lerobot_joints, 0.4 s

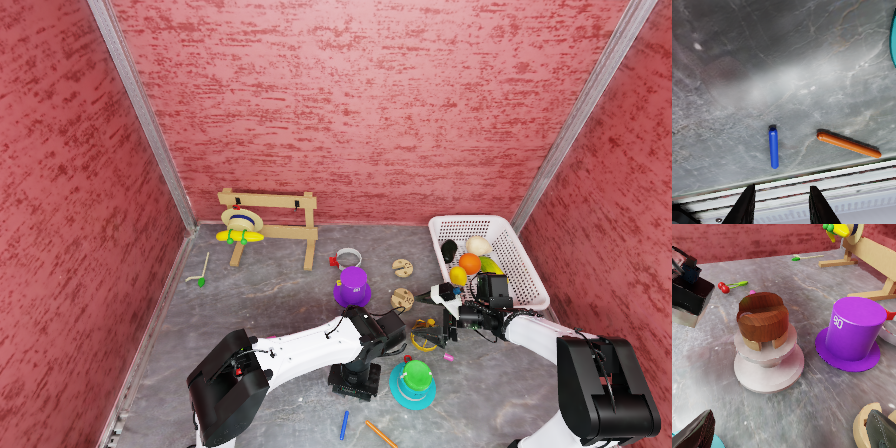R joints 1 95 46 -6 -68 -52, 323 -143 133, 20 93 -31, 98 -21 0, 87. L joints -58 106 80 -69 8 -44, 149 24 89, -15 0 -99, -23 -97 4, 29. Camera -97 72 888, 69 0 -72, 1 -100 2
{"right_j1.pos": 1.0, "right_j2.pos": 94.5, "right_j3.pos": 46.0, "right_j4.pos": -5.7, "right_j5.pos": -68.5, "right_j6.pos": -51.6, "right_grip.pos": 96, "left_j1.pos": -57.6, "left_j2.pos": 105.6, "left_j3.pos": 80.2, "left_j4.pos": -69.0, "left_j5.pos": 7.9, "left_j6.pos": -44.1, "left_grip.pos": 32}

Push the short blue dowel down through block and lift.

{"right_j1.pos": 1.0, "right_j2.pos": 94.5, "right_j3.pos": 46.0, "right_j4.pos": -5.7, "right_j5.pos": -68.5, "right_j6.pos": -51.6, "right_grip.pos": 97, "left_j1.pos": -58.0, "left_j2.pos": 106.7, "left_j3.pos": 80.3, "left_j4.pos": -70.8, "left_j5.pos": 7.3, "left_j6.pos": -44.5, "left_grip.pos": 31}
